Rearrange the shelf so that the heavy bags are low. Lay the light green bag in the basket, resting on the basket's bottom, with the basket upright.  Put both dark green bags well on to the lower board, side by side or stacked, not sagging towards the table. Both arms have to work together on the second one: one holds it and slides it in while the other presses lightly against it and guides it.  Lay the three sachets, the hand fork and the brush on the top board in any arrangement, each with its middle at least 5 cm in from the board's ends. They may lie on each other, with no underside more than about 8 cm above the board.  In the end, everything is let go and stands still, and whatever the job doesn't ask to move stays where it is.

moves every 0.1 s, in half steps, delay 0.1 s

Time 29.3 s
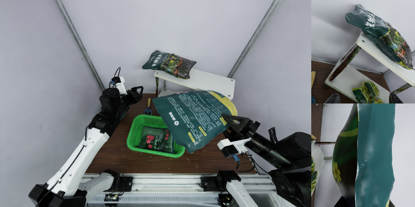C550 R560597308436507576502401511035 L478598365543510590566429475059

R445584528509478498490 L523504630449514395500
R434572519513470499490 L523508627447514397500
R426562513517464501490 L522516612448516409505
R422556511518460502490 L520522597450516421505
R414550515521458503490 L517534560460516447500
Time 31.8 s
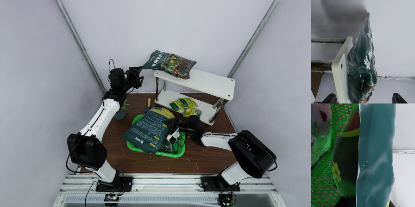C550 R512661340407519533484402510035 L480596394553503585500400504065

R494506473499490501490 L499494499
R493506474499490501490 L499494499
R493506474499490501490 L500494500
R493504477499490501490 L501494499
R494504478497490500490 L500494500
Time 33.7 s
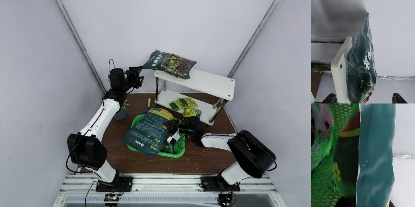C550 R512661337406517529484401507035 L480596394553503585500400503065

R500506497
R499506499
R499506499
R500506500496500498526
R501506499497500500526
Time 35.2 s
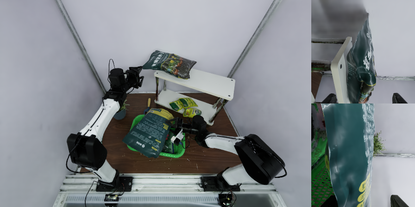C550 R520655336406515530487401508060 L480596394553503585500400503065

R588484490446532511500
R581488492418548523500
R572500500398562533500
R570524512383572538500
R571542525376580544500
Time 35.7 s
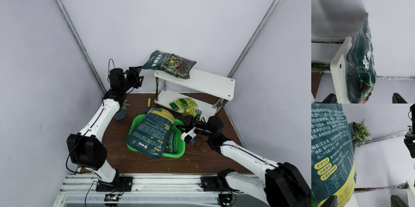C550 R532641333411510545509408539060 L480596394553502585500400503065

R573550531376584550500
R571556531378586559500
R572560532382586563500
R572568535387588569500
R574572538393588572500
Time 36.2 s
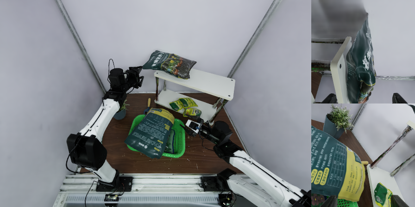C550 R541639335430515569560459569060 L480596394553502585500400503065

R573574539401588578500
R573572539409588582500
R570574539417588588495
R569578540424588589495
R566590543428586594494
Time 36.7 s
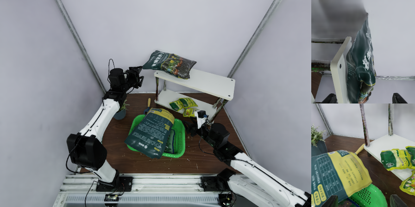C550 R548645340452524585586532539056 L480596394553502585500400503065

R564596544435586596500
R563596543444586599495
R559588541451586601500
R556582541458586603495
R555578540465586602500
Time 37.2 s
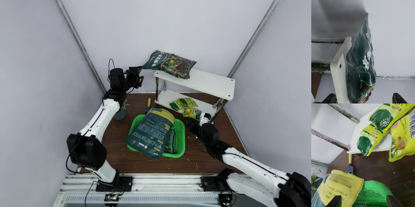C550 R554660347474535590553583483048 L480596394553502585500400503065

R554568533473578586500
R550560525479568573500
R545540514489550545500
R538530506493536522500
R535526500494524505500
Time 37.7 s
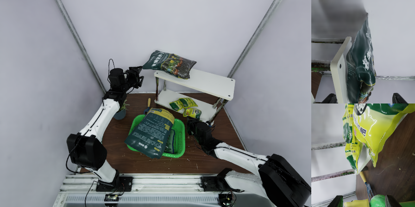C550 R557666351485536592503593463047 L480596394553502585500400503065

R533530497493518495500
R533534497492516488500
R533534497492514485500
R529532496492512485500
R521526497493508490500
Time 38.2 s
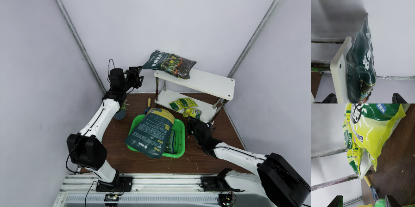C550 R559668351490537592499593462047 L480596394553502585500400503065

R516516497495504491500
R510510499496502493500
R504508499
R501504499
hold
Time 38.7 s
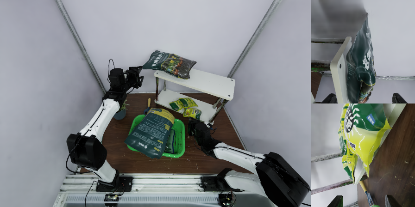C550 R560669351494539592502592461047 L480596394553502585500400503065

hold
hold
hold
hold
R497502511
R494506524
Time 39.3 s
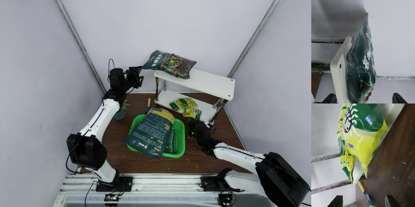C550 R561670351494540591503592460047 L480596394553502585500400503065

R492514548
R486508569507498505500
R479494584511496509500
R474486588515494511500
R475480579516494512500
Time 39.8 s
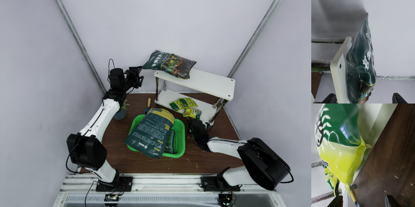C550 R561679360497545589504589455047 L480596394553502585500400503065

R478480571516492509500
R480480556514494509500
R483482544511494506500
R484482530508494506500
R486482521507494505500
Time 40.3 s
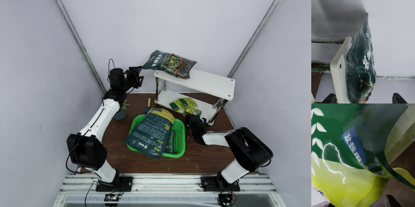C550 R560680369496542591503591458047 L480596394553502585500400503065

R486480518507496505495
R486480518507496505495
R486482518507496505490
R486482515507494505490
R487484512507496505490
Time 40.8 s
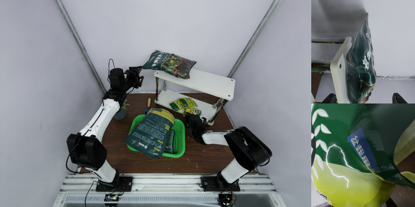C550 R560679370496541591503591459035 L480596394553502585500400503065

R488490508504496504490
R487492506503496503490
R490494504503496503490
R493486495503496503490
R496478490503498503490
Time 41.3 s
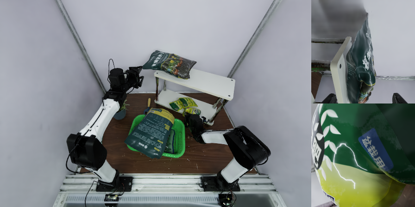C550 R559679371495540591502592460022 L480596394553502585500400503065

R498462477503498503490
R502448466503500503490
R503430449504500502490
R505420439507502502495
R503412425507504502495
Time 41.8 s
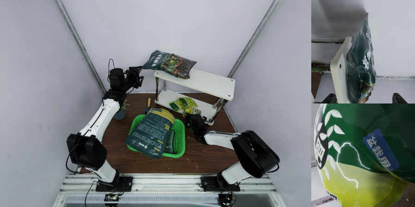C550 R558673365490542590504591458020 L480596394553502585500400503065

R506406417506508500495
R511412404503512497505
R518426398497514494500
R525436399496518493500
R528438402495518491500
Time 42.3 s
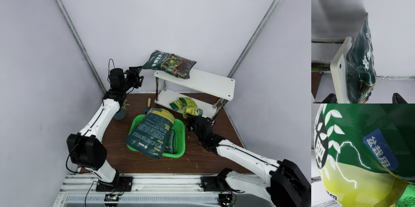C550 R552653348484537591503593463020 L480596394553502585500400503065

R530440422496520493500
R533444438499522493500
R539466465500522494500
R539486481500522494500
R540494494500520494500
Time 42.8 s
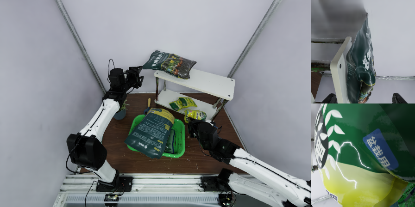C550 R551645337485540590505591460020 L480596394553502585500400503065

R534488496504518496500
R530480497507516499500
R527476500508516500500
R524478500508514500500
R518482500506510500500
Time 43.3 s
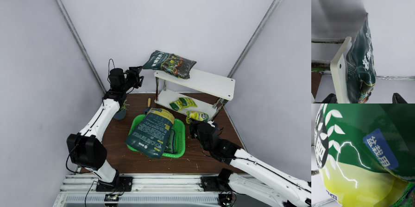C550 R554645337490541591505591460020 L480596394553502585500400503065

R511488501504508499500
R506494500
hold
hold
hold
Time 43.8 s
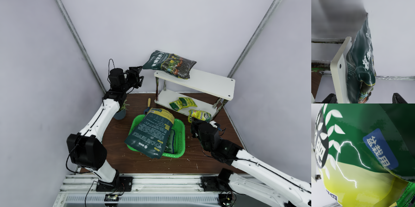C550 R556643337494538592503592462020 L480596394553502585500400503065

R497504500
R497504500
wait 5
R498478504503502500500
R497454508506504500500
R495410515510510502500
R495378521515516502500
R497364521517520501500
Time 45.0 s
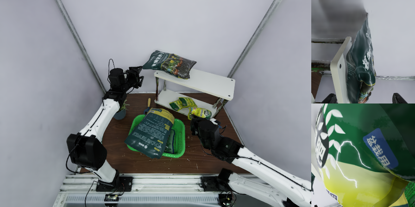C550 R553631339495534594501594466020 L480596394553502585500400503065

R502368520516522497500
R507376523513524494500
R510380526513524491500
R519392545511522488500
R526402562509520486500
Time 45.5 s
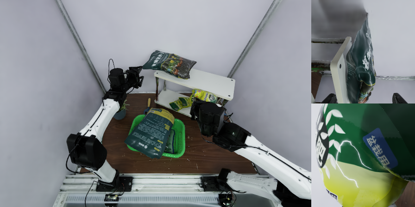C550 R551601345506521598494598479020 L480596394553502585500400503065

R539434591505514488500
R552462612502512487500
R550490624498502489500
R538498629498492491500
R531498631499486496500
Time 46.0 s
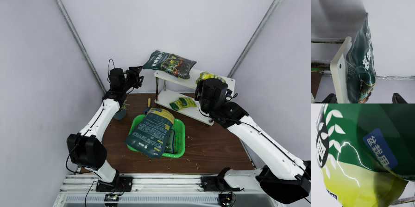C550 R563593367520520596496598481020 L480596394553502585500400503065

R529492630501484499500
R529486630506484500500
R530484632506484500500
R527496623501486501500
R526506616496486501500
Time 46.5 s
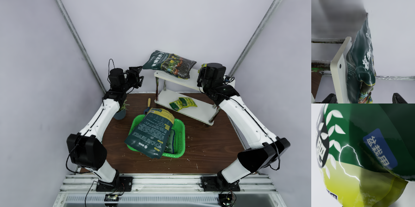C550 R572594395519521596495598479020 L480596394553502585500400503065

R513540574482486500500
R502566538470486503500
R495572510467488503500
R496560501471492504500
R497538500483494505500
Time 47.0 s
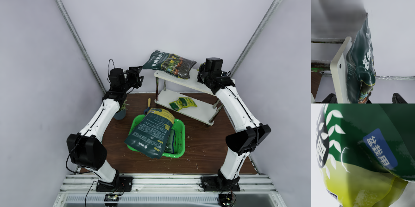C550 R575603404516535592495594465020 L480596394553502585500400503065

R499522501490494504500
R497512503496496504500
R498504504
R500500506
R501500507
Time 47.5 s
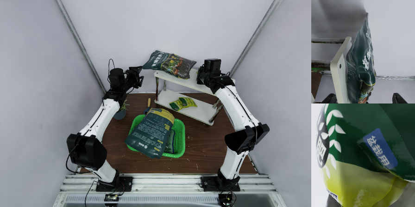C550 R574606403515540591495592460020 L480596394553502585500400503065

R501500507
R503500506
R503498506
R500494503
R499494501
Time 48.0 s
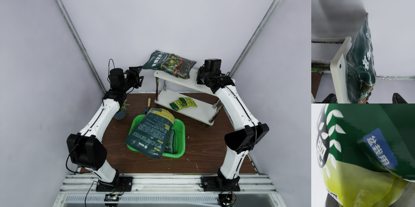C550 R574606404513540591494592460020 L480596394553502585500400503065

R500494500
R500496500
R500496500
R494498500501500499518
R490502498501500499518
R492504497500500500512
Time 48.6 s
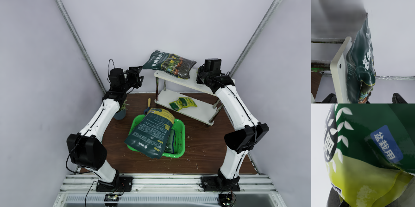C550 R574605404513539591494592462037 L480596394553502585500400503065

R496508496
R495512494
R496514493
R494510481
R493504471
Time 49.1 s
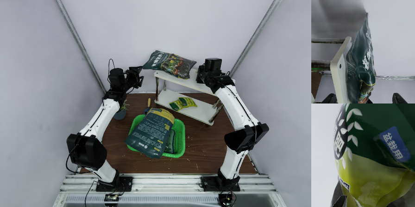C550 R574605405513537592494593463038 L480596394553502585500400503065

R489496446
R486482421
R474474394497498500500
R468476381
R456496373493496498500
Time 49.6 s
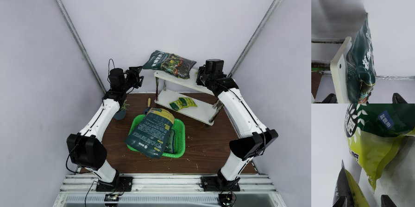C550 R569599392510535593494594465038 L480596394553502585500400503065

R449514374490496495500
R446528374488496495500
R449534374486498494500
R453546376485496495500
R460562377486496496500
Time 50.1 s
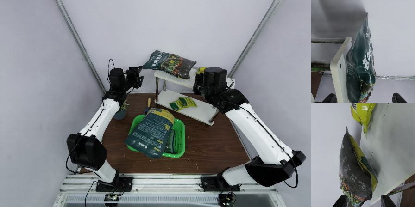C550 R554594367502532595495594468038 L480596394553502585500400503065

R471600399486492499500
R480630424489488502500
R491650463491486508500
R491650487495482515500
R486642502497476521500
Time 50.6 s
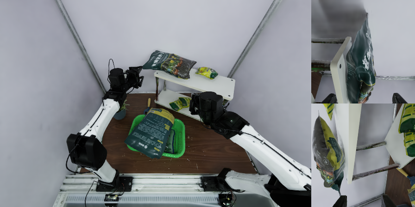C550 R550617352492537593496593463038 L480596394553502585500400503065

R485636508500472524500
R488628514503474524500
R486624518503478524500
R495614534503492521500
R504612553503506519500
